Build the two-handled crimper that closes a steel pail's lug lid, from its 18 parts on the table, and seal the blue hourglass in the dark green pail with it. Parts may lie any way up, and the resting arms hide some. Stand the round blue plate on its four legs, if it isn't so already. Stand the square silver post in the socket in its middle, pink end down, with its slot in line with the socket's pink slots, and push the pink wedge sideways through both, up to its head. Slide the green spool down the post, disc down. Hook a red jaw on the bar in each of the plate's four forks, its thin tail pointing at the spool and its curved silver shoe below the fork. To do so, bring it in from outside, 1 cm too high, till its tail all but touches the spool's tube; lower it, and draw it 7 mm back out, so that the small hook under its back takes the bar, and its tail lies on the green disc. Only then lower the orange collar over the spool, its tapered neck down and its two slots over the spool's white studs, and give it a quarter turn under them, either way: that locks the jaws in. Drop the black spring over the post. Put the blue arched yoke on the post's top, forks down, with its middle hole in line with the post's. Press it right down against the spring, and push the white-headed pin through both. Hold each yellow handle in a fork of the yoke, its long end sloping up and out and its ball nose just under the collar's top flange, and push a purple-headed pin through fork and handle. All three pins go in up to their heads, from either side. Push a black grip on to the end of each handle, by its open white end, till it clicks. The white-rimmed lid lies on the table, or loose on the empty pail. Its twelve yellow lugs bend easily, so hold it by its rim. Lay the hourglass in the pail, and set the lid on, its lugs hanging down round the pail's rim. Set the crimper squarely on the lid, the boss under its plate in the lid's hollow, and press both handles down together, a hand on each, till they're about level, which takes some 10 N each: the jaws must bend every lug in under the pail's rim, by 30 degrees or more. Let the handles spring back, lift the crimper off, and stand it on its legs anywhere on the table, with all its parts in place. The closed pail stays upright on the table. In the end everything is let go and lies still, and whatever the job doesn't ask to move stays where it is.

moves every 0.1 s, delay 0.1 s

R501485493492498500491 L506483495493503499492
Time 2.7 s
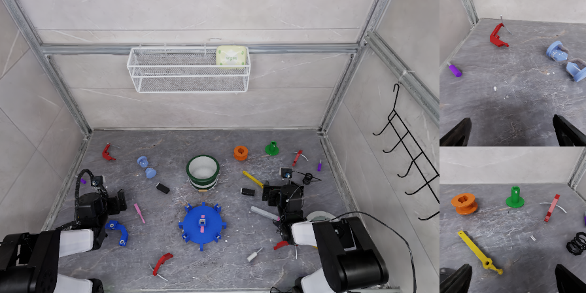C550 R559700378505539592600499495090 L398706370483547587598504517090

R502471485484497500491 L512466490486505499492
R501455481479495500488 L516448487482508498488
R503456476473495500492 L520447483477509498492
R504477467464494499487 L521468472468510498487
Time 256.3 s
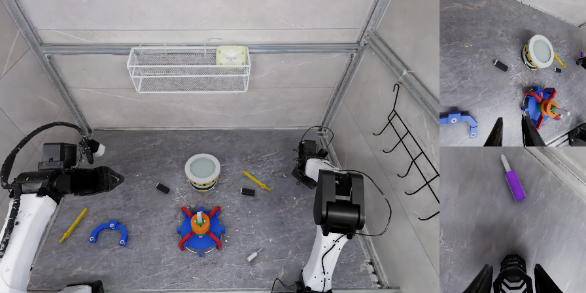C550 R593716393535587536571501429046 L424661355541574554589455493019

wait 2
R500501499499501500495
R500501499499501500495
R500501499499501500495
R500501498499501500495
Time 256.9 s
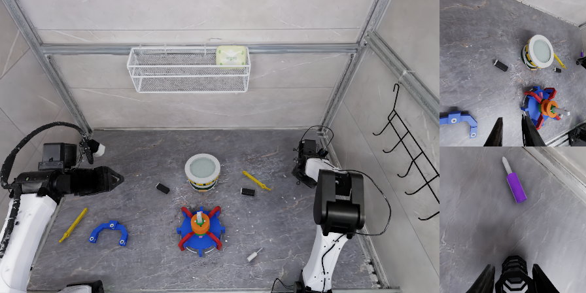C550 R593716393535586536571501429041 L424661355541574554589455493019

R500501497499501500495
R500501498499501500495
R500501498499501500495
R500500499500501500495
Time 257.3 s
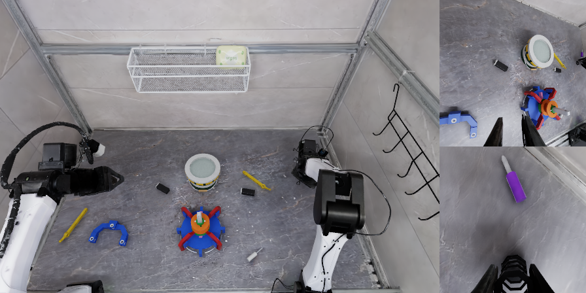C550 R593716393535587536571501429034 L424661355541574554589455493019

R500500499500500499495
R500500500500500499495
R500500500500500499495
R500500499500500499495
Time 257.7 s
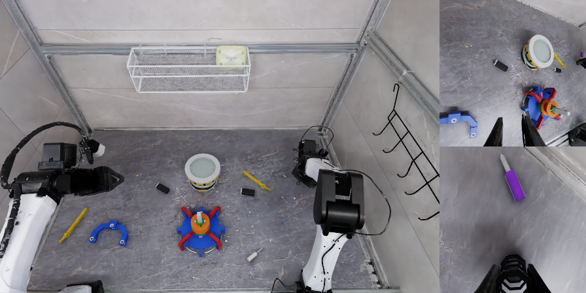C550 R593716393535587535570501429031 L424661355541574554589455493019

R500500499500500499507
R500500500
hold
hold
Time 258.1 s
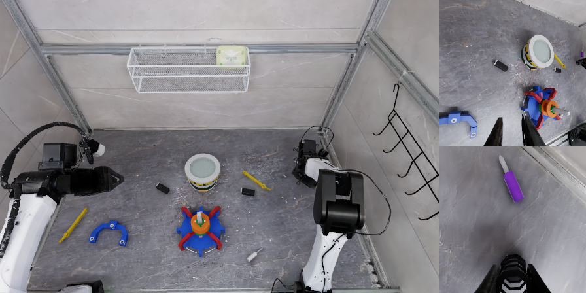C550 R594716392536587535570500429030 L424661355541574554589455493019

hold
R497485498500499500490
R494470497
R482465491500496501490
R470461488502493500490
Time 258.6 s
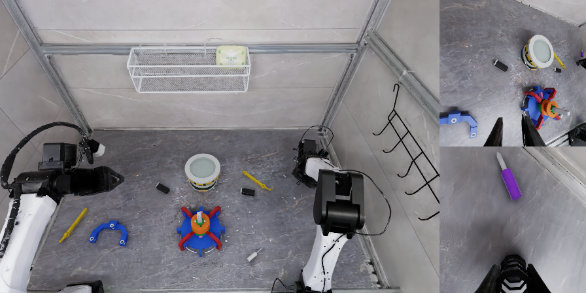C550 R593715391535587533570498429030 L424661355541574554589455493019

R461462485503491500490
R458471479502491500490
R460478476500492501490
R463480475499493501490
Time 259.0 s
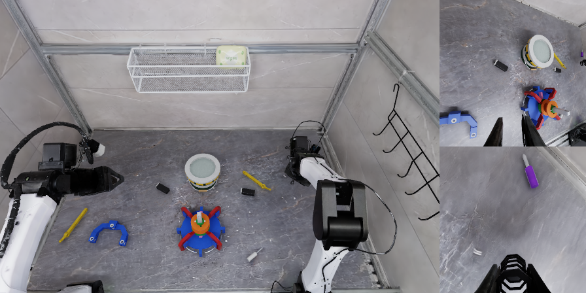C550 R581705388532586539577500436030 L424661355541574554589455493019

R463479476500493500490
R463478476500493500490
R463478475500493500490
R464479475500493500490
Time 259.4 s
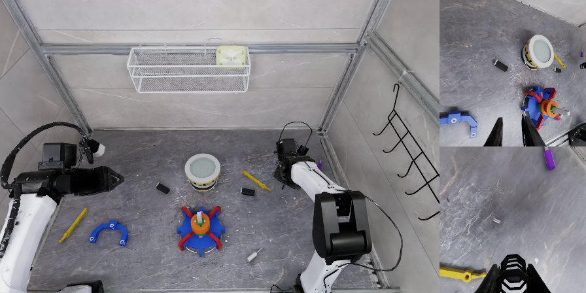C550 R568700382528587542583500444030 L424661355541574554589455493019

R465479474500493500490
R465480473500493500490
R465480473499493500490
R465481473499493500490
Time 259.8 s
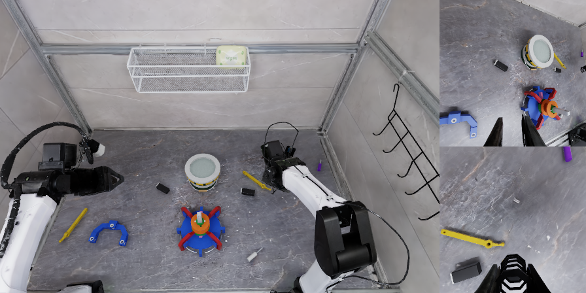C550 R556694376524586545588501452030 L424661355541574554589455493019

R466481473499494500490
R466479475500494500490
R467475477501494500490
R466472479502494501490
